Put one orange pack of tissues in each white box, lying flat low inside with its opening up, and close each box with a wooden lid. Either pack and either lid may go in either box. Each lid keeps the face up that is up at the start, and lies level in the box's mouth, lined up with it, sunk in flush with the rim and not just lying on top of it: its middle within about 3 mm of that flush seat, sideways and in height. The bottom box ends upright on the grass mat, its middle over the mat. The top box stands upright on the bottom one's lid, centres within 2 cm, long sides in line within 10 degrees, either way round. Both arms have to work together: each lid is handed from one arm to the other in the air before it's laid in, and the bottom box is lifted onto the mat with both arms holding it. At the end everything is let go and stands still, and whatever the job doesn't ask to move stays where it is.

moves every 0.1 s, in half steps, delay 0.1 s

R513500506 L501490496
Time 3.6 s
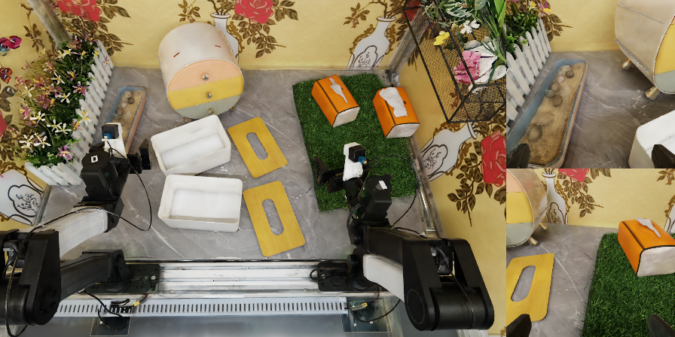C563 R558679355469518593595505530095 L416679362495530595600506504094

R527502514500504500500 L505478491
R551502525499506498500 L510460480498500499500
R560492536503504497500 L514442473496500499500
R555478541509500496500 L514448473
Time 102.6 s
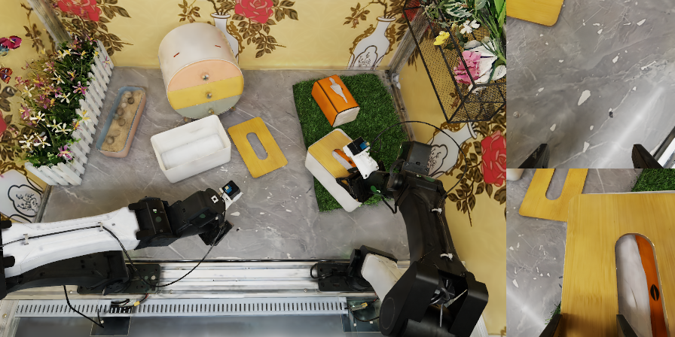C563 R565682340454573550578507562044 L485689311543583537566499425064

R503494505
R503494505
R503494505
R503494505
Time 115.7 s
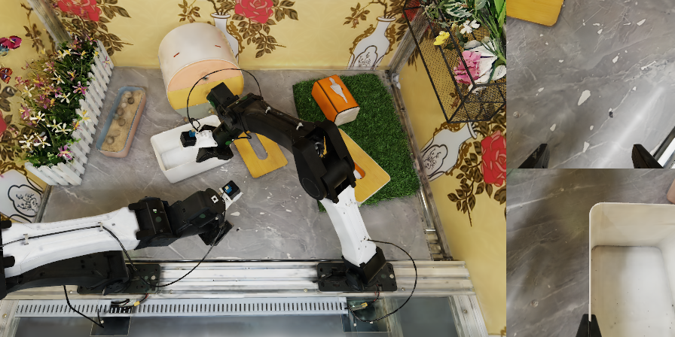C563 R464691353435570472457496590002 L485689311543583537566499425064

R502506499
R502506499
R502498499
R502492499
R507464498
R511434497
R528400496500510500499
R543370496502518501499
R560346494505532504499
R547356503509528507499
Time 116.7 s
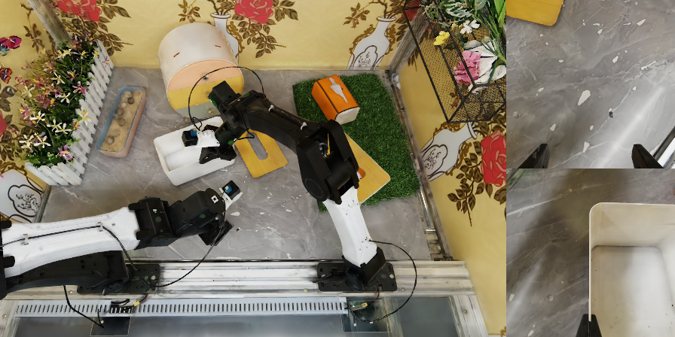C563 R468687350437572471459502591002 L485689311543583537566499425064

R548352505512536510499
R552360508512542510498
R570364501509552507498
R581356507512558510498
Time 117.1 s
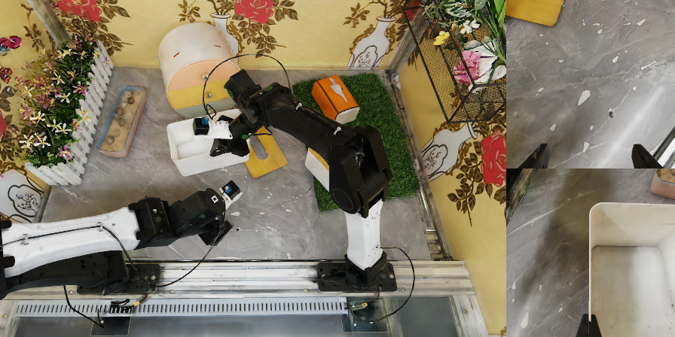C563 R478673348434573481475503597002 L485689311543583537566499425064

R587352510516560511498
R587374510516558511498
R584396512514554510498
R574420511512546508498
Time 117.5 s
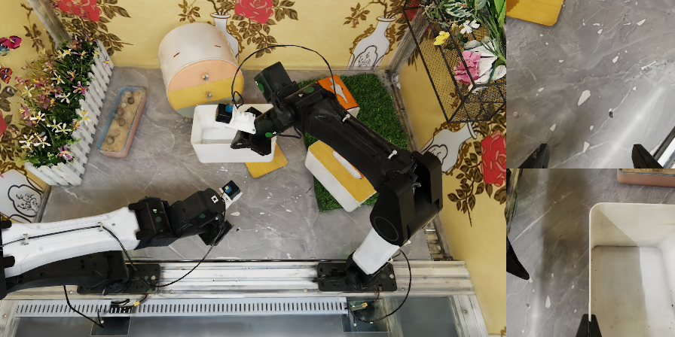C563 R492658347432573500501501600002 L485689311543583537566499425064

R576432511512544508498
R580436510514544508498
R579438506516542509498
R581438507518542509498
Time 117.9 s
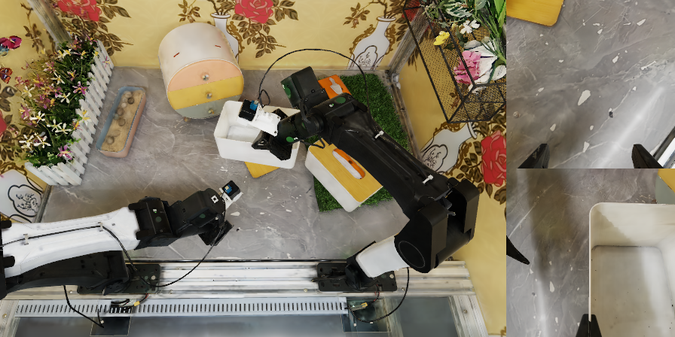C563 R505656345435575512522503597002 L485689311543583537566499425064

R581442507521542508498
R578450510521540508498
R582454511521542508498
R584456512521542508498
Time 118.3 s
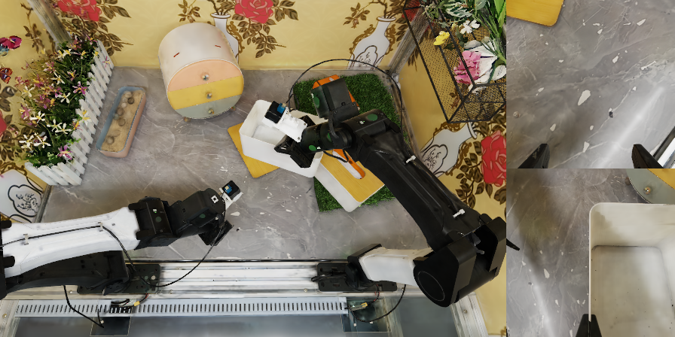C563 R519656343439575525540503591002 L485689311543583537566499425064

R580456510521540506498
R581456508521540506498
R583458507520540504498
R584462505518538503498
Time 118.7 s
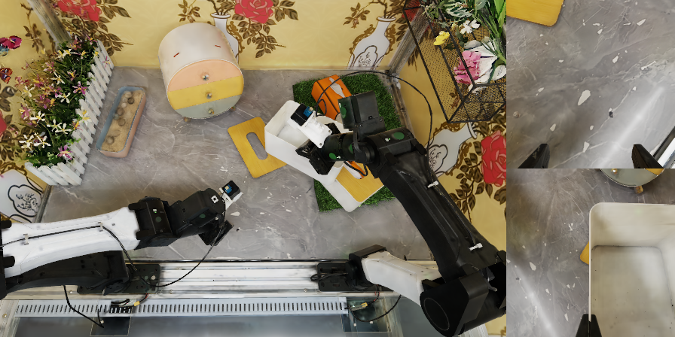C563 R532656343445575537557501582002 L485689311543583537566499425064

R582464503518536503498
R575466501516532502498
R565468498516526501498
R552464498516520501498
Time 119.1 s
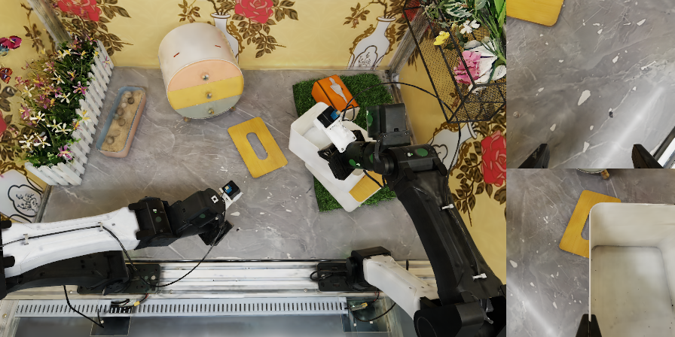C563 R544657342452574547570501571002 L485689311543583537566499425064

R537464500516514501498
R529464502516510501498
R524464503518506501498
R522462502518504501498
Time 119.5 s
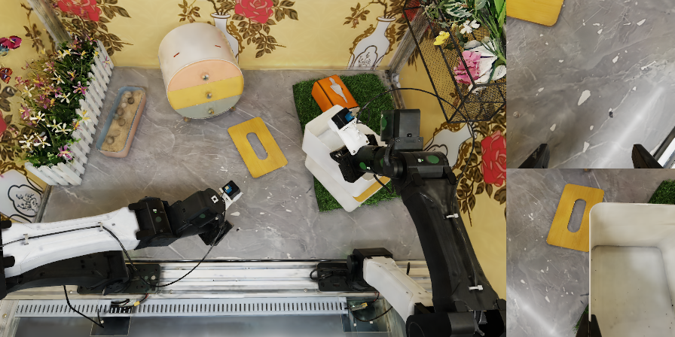C563 R552658342458575551578501563002 L485689311543583537566499425064

R518460501518502501498
R515458500519500499498
R515460500519500499498
R513460499519500499498
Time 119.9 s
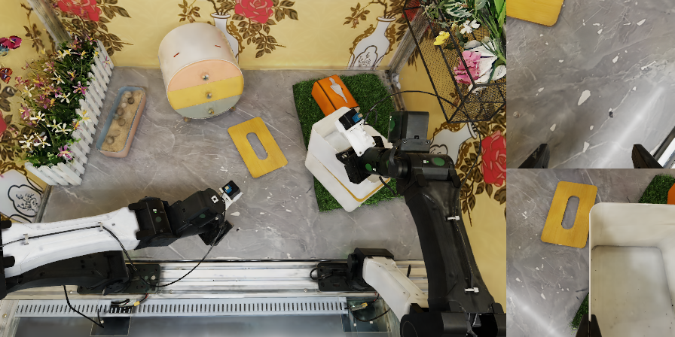C563 R555658341459575552579501561002 L485689311543583537566499425064

R510460503519498499498
R504460501518498501498
R501460502518498501498
R499460504518498501498
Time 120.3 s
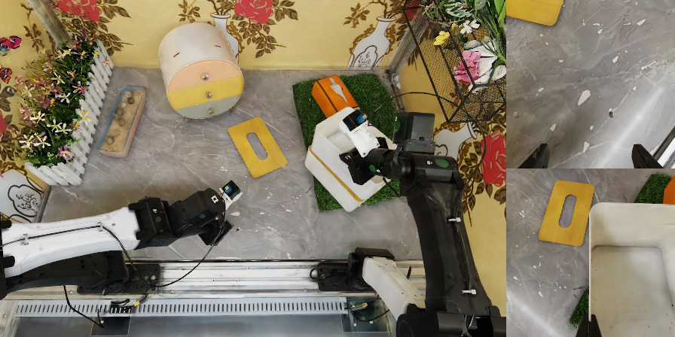C563 R557658341459575553580501560002 L485689311543583537566499425064

R499460504517498499498
R499460504519498499498
R499460504519498499498
R498462506517498499498
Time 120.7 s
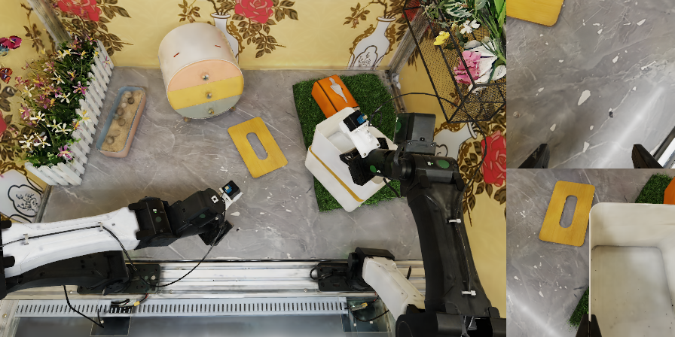C563 R557657340459574553580500561002 L485689311543583537566499425064

R500470508513500499498
R501478511508500500498
R501482511506500500498
R502486509506500500498
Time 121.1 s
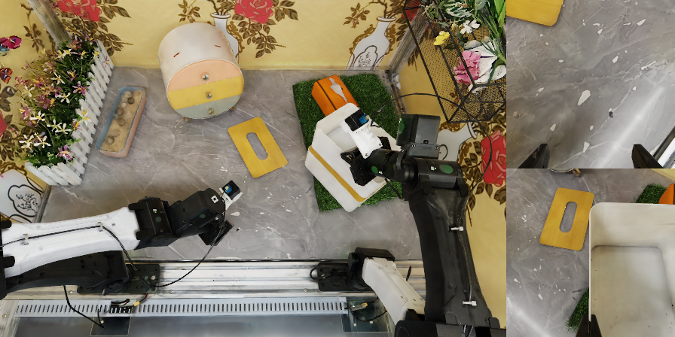C563 R557655340459572556579498561002 L485689311543583537566499425064

R500492506
R501498504
hold
hold
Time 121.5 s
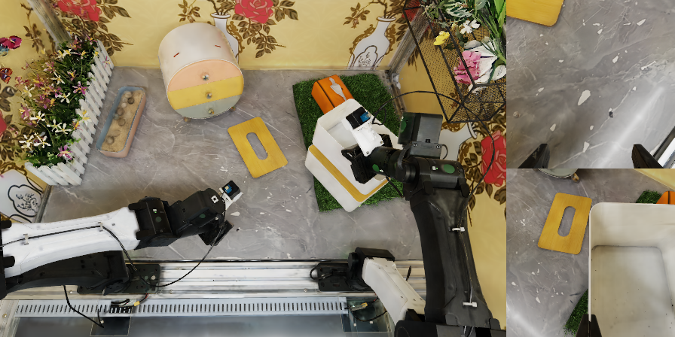C563 R557653341459570558579496561002 L485689311543583537566499425064

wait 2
R501506498
R501512498
R501524496
R502536494499500502498
R502550492
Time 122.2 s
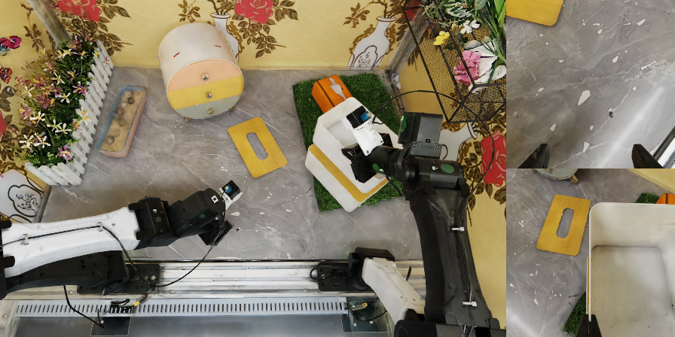C563 R557654342459570559579495561002 L485689311543583537566499425064

R500552492
R500546494
R497538495
R499530498
